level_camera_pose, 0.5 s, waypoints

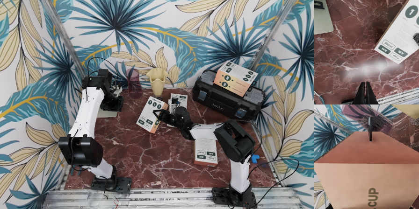R -1 754 516, -77 26 58, 49 83 27, 56. L -197 639 460, 19 96 20, 98 -17 -13, 2. Camera 883, 0 79 61, 100 0 0
R500688379423526558549583527056 L451660365519596520598483487002

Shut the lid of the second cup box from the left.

R508654375426517565523597501055 L449656367519595526597485483001
